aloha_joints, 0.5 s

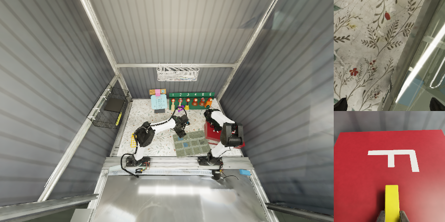R joints -1 95 65 -81 54 116, 222 -443 146, -22 -80 -55, -96 27 0, 14. L joints -56 115 91 -54 5 3, 226 -63 73, 4 -23 -97, -87 -49 8, 88. Camera -147 49 897, 61 1 -79, -1 -100 -2
[-0.980, 2.001, 1.594, -0.945, 0.093, 0.052, 0.94, -0.022, 1.651, 1.136, -1.415, 0.945, 2.017, 0.15]

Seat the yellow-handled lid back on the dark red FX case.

[-0.875, 1.973, 1.538, -0.988, 0.042, 0.212, 0.94, -0.022, 1.651, 1.136, -1.415, 0.945, 2.017, 0.00]
